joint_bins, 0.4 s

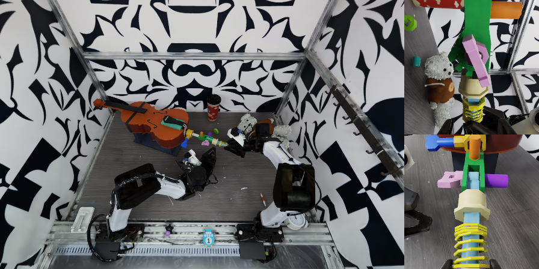R joints -2 93 61 -29 -59 -58, 359 -172 168, 29 84 -45, 95 -32 2, 26. L joints -64 116 55 63 -41 -88, 321 -102 171, 92 -38 0, -1 -3 100, 35. Camera -137 -39 897, 61 -1 -79, 0 -100 1

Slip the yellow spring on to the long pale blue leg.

133 129 128 136 131 137 0 128 128 128 128 128 128 101
